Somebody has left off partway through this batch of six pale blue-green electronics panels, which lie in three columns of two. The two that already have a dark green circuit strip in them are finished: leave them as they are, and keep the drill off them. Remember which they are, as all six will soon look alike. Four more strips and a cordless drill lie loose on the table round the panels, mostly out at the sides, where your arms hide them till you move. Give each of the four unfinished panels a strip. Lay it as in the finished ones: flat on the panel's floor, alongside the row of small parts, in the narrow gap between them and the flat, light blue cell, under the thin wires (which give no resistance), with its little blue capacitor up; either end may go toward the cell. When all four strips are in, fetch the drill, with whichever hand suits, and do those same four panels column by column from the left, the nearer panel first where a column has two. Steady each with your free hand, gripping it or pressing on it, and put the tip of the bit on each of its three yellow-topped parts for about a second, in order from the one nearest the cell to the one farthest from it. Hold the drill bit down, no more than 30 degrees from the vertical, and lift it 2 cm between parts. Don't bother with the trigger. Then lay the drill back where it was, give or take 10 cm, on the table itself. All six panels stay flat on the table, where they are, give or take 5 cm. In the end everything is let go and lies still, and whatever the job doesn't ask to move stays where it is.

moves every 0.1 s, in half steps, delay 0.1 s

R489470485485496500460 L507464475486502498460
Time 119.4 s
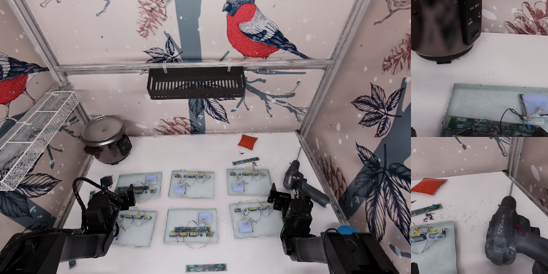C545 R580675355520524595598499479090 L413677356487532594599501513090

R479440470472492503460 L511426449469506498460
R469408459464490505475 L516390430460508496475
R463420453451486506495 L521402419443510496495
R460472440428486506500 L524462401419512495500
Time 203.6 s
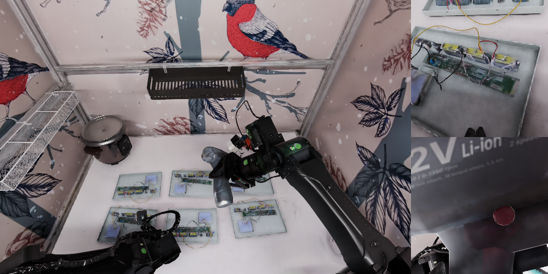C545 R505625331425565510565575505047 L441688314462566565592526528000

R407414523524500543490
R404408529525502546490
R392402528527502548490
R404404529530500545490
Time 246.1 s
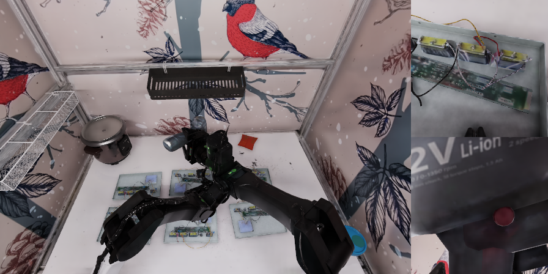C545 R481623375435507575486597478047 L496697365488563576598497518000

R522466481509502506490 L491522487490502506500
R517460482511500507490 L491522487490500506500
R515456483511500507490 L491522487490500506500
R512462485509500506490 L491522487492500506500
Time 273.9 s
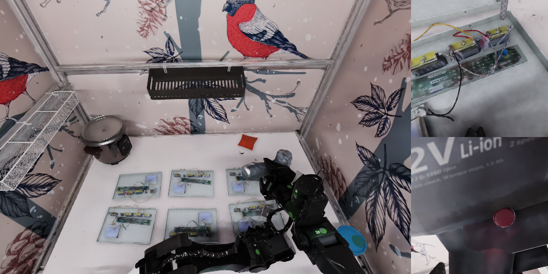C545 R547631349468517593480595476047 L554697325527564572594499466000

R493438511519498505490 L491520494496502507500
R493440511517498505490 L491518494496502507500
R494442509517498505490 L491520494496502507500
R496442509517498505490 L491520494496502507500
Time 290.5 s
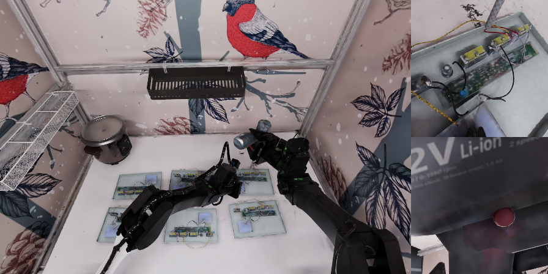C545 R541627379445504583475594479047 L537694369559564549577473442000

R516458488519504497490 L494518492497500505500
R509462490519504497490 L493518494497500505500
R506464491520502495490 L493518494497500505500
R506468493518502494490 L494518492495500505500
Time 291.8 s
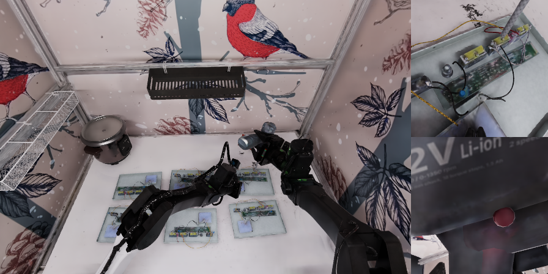C545 R544630379446507584474593475047 L537694369559564549577473442000

R505464497520502495490 L493518494497500505500
R503462497519502497490 L493518494495500505500
R501462496519500499490 L494518492495500505500
R501462496519500499490 L493518494497500505500
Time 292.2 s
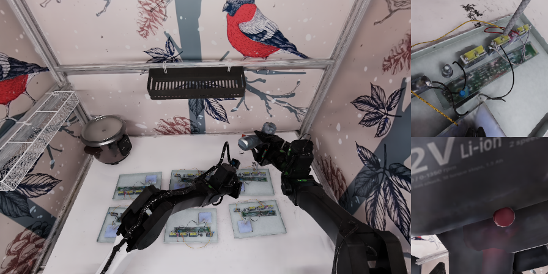C545 R544630379447507584475594476047 L537694369559564549577473442000

R501462496516500500490 L493518494497500505500
R501462498516500500490 L493518494497500505500
R499462498516500500490 L494518492495500505500
R499464498516500500490 L493518494495500505500
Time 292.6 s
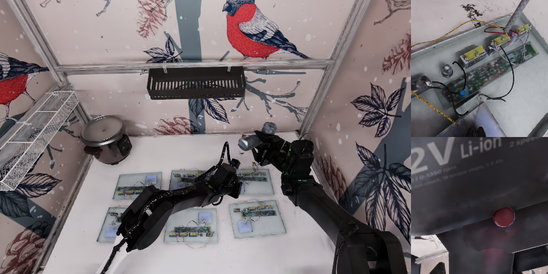C545 R544630379447507584476594477047 L537694369559564549577473442000

R498466499514500502490 L493518494495500505500
R503466505514500502490 L493518494497500505500
R505464512514502502490 L493518494497500505500
R503464511514502502490 L493518494497500505500
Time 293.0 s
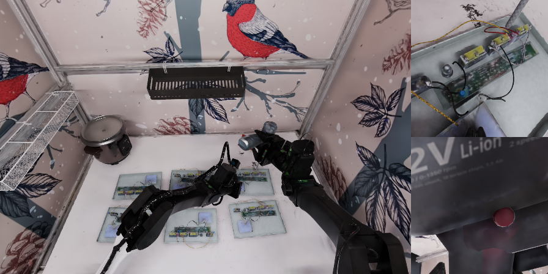C545 R544629379447506584476595478047 L537694369559564549577473442000

R503464511514502502490 L494518492495500505500
R502464509514500502490 L494518492495500505500
R502464509514500502490 L493518494497500505500
R502464509514500502490 L493518494497500505500
R502464509514500502490 L493518494497500505500
R500466508514500502490 L494518492495500505500
R500470508512500503490 L494518492494500507500
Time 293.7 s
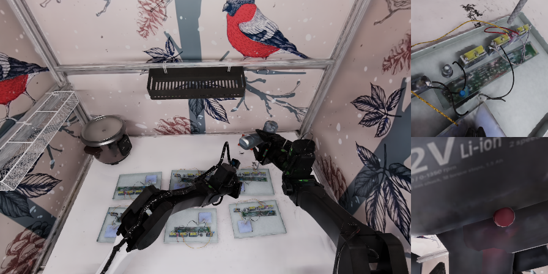C545 R545627379447505585476595480047 L537694369559564549577473442000

R500478506510500503490 L493518494495500505500
R498486506510500503490 L493518494497500505500
R499490504508500502490 L493518494497500505500
R499488504508500502490 L493518494497500505500
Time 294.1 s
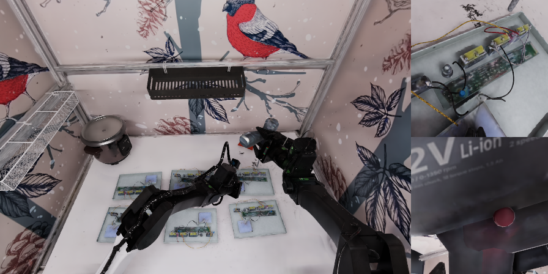C545 R545626380447504585475595481047 L537694369559564549577473442000

R499488504508500502490 L493518494495500505500
R498502506506500500490 L494518492495500505500
R496516507502500499490 L493518494495500505500
R497512505 L493518494497500505500
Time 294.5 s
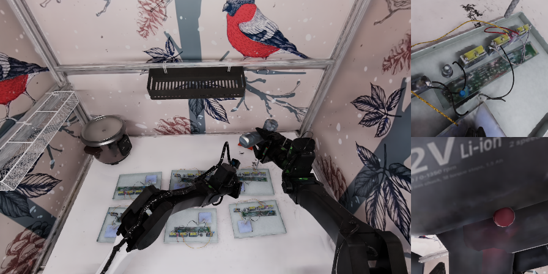C545 R545628381447505585475594478047 L537694369559564549577473442000

R496516507502500499490 L493518494497500505500
R498514508502500499490 L493518494497500505500
R498514506 L493518494495500505500
R499514504502500499490 L494518492494500507500
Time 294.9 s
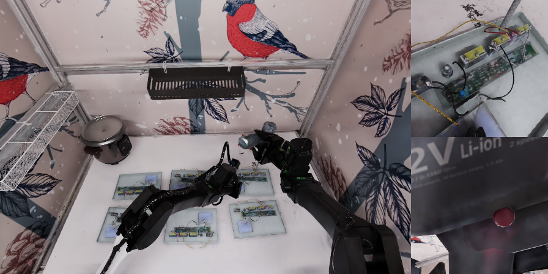C545 R545633382447509585475594475047 L537694369559564549577473442000

R498510499500500500490 L494518492497500505500
R497508497500500500490 L493518494497500505500
R497512495498500499490 L493518494497500505500
R497518495494500498490 L494518492494500507500
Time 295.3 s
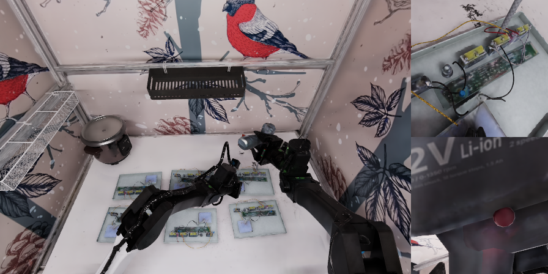C545 R545634383447510585475593474047 L537694369559564549577473442000

R499522496492500498490 L494518492495500505500
R499522496492500498490 L493518494497500505500
R499522496492500498490 L493518494497500505500
R497522495494500498490 L493518494497500505500
R497522495494500498490 L493518494495500505500
R497522495494500498490 L493518494495500505500
R499522496494500498490 L493518494497500505500
R499522496494500498490 L493518494497500505500
R501522496494500498490 L493518494497500505500
R501520496494500498490 L493518494495500505500
R501520496494500500490 L494518492494500507500
R499516496494500500490 L493518494497498505500
R499512496 L493518494496498507500
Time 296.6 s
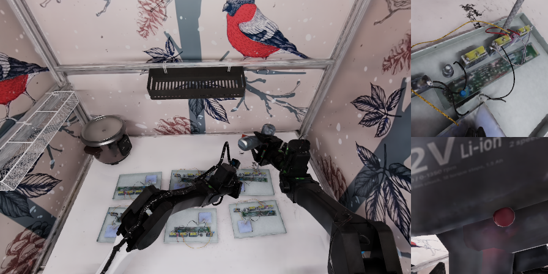C545 R545635382448511585476593473047 L537694369560564549576473441000

R499510498 L491518494496498507500
R499508498 L491518496496498507500
R499506498 L490518497496498507500
R499506498 L491518496496498507500
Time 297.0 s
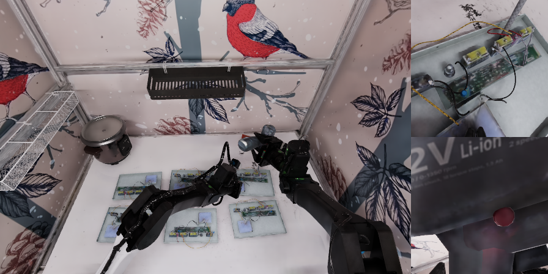C545 R545636382449511585476593473047 L537694369560564549576473441000

R501504498 L491518496496498507500
R501502498 L491518496496498507500
R499502498497500503490 L491518496496498507500
R499500498 L491518496496498507500
R498472491508500502490 L491518496496498507500
R500442484518500503490 L491518496496498507500
R500414475526498503490 L491518496496498507500
R500388469534500503490 L491518494496498507500
R500390461536498503490 L491518496496498507500
R501396457537498501490 L491518496496498507500
R500408461535498501490 L491518496496498507500
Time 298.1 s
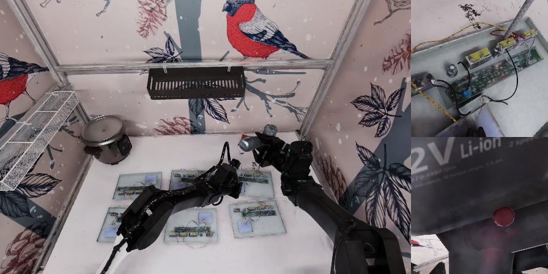C545 R546633379449509586475594475047 L538694369560564548576473441000

R498422475531498500490 L491518496496498507500
R497426487530496497490 L491518496496498507500
R498430493528496497490 L491518496496498507500
R495436495526496496490 L491518496496498507500
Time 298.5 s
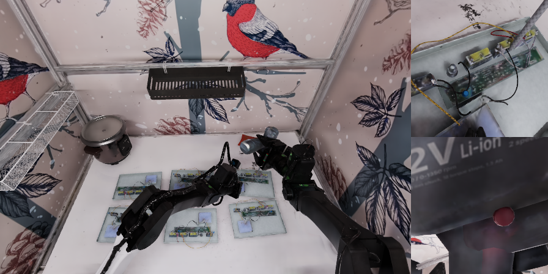C545 R546633377449509586474593475047 L538694369560564548576473441000

R495440497524496496490 L489518495496498507500
R494444498524496496490 L489518495496498507500
R494444498524496496490 L491518496496498507500
R495444497524496496490 L491518496496498507500
R495444497524496496490 L491518496496498507500
R496444499524496496490 L491518496496498507500
R494444498524496496490 L491518496496498507500
R494444498524496496490 L491518496496498507500
R494446498524496496490 L491518496496498507500
R496446499524498496490 L491518496496498507500
R500446500521500497490 L489518495496498507500
R502448501521500497490 L490518497496498507500
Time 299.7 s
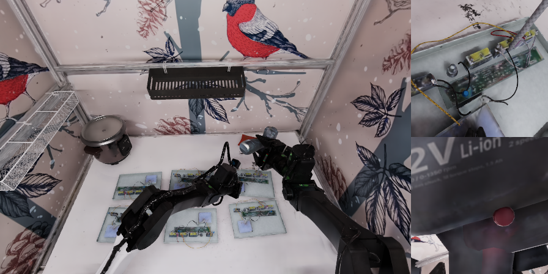C545 R545633376448509585475593475047 L538694369560564548576473441000

R502448501521500499490 L491518496496498507500
R500450500519500499490 L491518496496498507500
R500454500518500501490 L491518496496498507500
R501460498516500500490 L491518496496498507500
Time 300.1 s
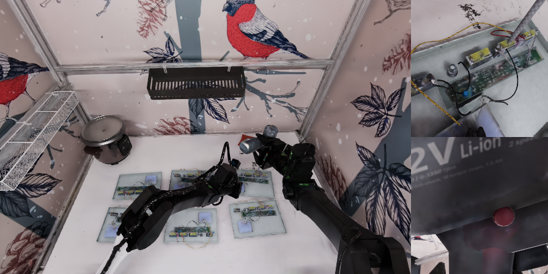C545 R545631377447507585476594477047 L538694369560564548576473441000

R501466498514502502490 L491518496496498507500
R501470498514500502490 L491518496496498507500
R507472504512502501490 L491518496496498507500
R513472507512504501490 L491518496496498507500
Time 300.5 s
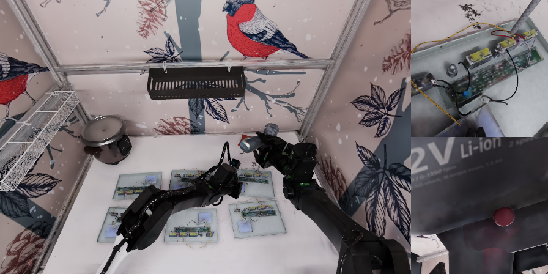C545 R545629376447506585476595478047 L538694369560564548576473441000

R512472509512504503490 L491518496496498507500
R511474507512504503490 L489518495496498507500
R509478506510504503490 L491518496496498507500
R505480505510502503490 L491518496496498507500
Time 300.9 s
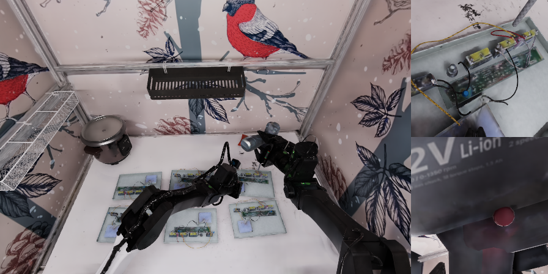C545 R546628377448505585476595480047 L538694369560564548576473441000

R505480505510502503490 L491518496496498507500
R505480505510502503490 L491518496496498507500
R505480505510502503490 L489518495496498507500
R505480505510502503490 L489518495496498507500
R503482505510502503490 L491518496496498507500
R503482505510502503490 L491518496496498507500
R501482504510502501490 L491518496496498507500
R501484502510502501490 L491518496496498507500
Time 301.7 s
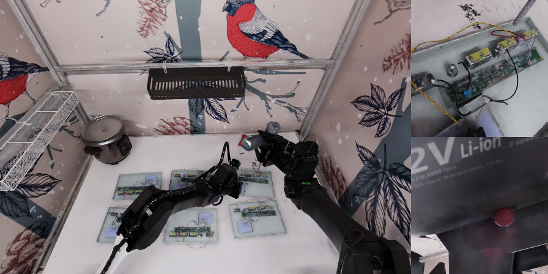C545 R546628377448505585475595480047 L538694369560564548576473441000

R498500506506500500490 L491518496496498507500
R497516510502500501490 L491518496496498507500
R497516510 L489518495496498507500
R498526514500500500490 L491518496496498507500
R498532516498500499490 L489518495496498507500
R498532516 L491518496496498507500
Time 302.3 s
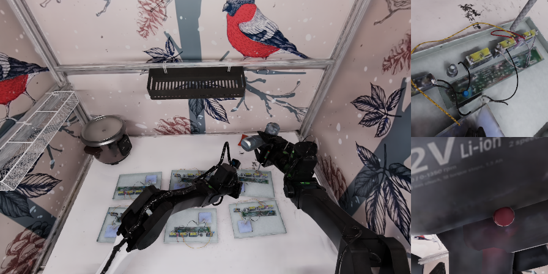C545 R546630378448506585475594478047 L538694369560564548576473441000

R497528512498500499490 L491518496496498507500
R498524506498500499490 L491518496496498507500
R498520501496500499490 L491518496496498507500
R498526501494500500490 L488518497496498507500
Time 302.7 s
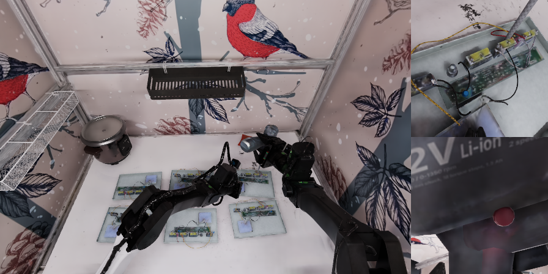C545 R546633379449509585475594475047 L538694369560564548576473441000

R498532501490500499490 L491518496496498507500
R498534501490500499490 L491518496496498507500
R498534501490500499490 L491518496496498507500
R498534501490500499490 L489518495496498507500
R498534501490500499490 L491518496496498507500
R498534501490500499490 L491518496496498507500
R498534501490500499490 L491518496496498507500
R499534502490500499490 L491518496496498507500
R501534502490500499490 L491518496496498507500
R502532501490500499490 L491518496496498507500
R500530500490500499490 L491518496496498507500
R497518495492500500490 L489518495496498507500
R498510493 L489518495496498507500
